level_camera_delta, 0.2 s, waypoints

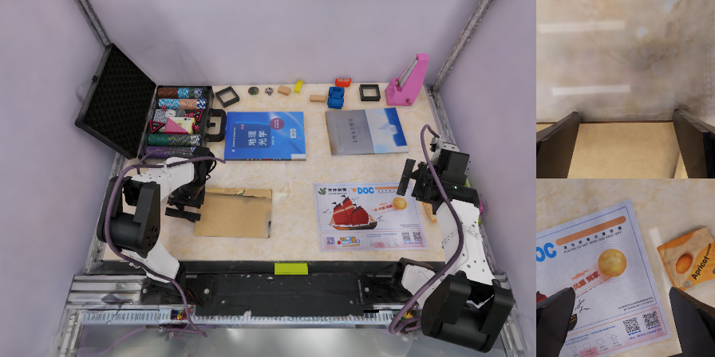R 410 832 409, 19 78 60, 96 -1 -29, 88. L -261 936 416, -42 91 2, 4 0 100, 88. Camera 953, -2 88 48, 100 2 0

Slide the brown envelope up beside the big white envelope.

R500500500500500500500 L549503497498497492501
